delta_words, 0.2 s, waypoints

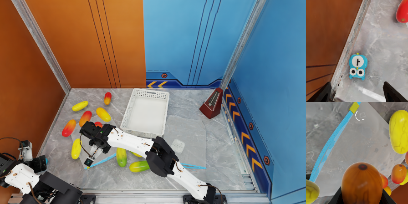R -272 803 386, -34 90 26, -84 -41 34, 49. L -567 789 286, -31 80 51, 93 14 34, 84. Camera 890, 1 76 65, 100 -1 0

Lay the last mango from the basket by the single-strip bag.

R left 31 down 39 away 2 tipaway 1 ccw 2 tipleft 2 close 11 L right 0 tipaway 0 open 1
